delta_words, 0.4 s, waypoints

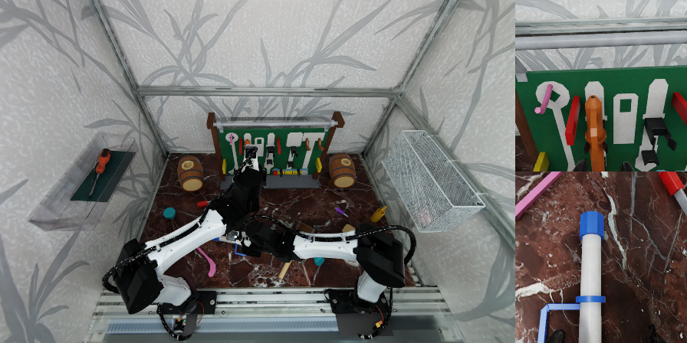R -49 792 316, -61 69 39, 21 -34 92, 51. L -19 528 490, -1 7 100, 100 3 1, 19. Camera 883, 1 77 64, 100 -1 0

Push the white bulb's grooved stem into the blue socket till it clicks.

R left 24 down 15 tipnear 5 ccw 1 tipleft 2 close 2 L open 1
